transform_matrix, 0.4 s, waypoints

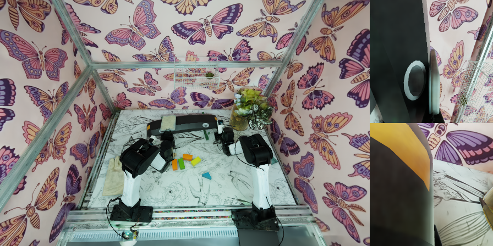R 557 -172 25, 93 14 -35, 22 -96 19, 4. L 440 171 140, 99 12 1, -2 12 99, 3. Camera -118 43 898, 63 3 -77, 5 -100 1
right matrix: 0.304 0.217 0.928 0.557 0.250 -0.958 0.142 -0.172 0.919 0.189 -0.345 0.025; gripper: 0.004
left matrix: -0.114 -0.022 0.993 0.440 0.986 0.119 0.116 0.171 -0.121 0.993 0.008 0.140; gripper: 0.003

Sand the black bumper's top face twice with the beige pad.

right matrix: 0.304 0.217 0.928 0.556 0.250 -0.958 0.142 -0.172 0.919 0.188 -0.346 0.025; gripper: 0.000
left matrix: -0.160 -0.015 0.987 0.420 0.968 0.191 0.160 0.249 -0.191 0.981 -0.016 0.150; gripper: 0.000
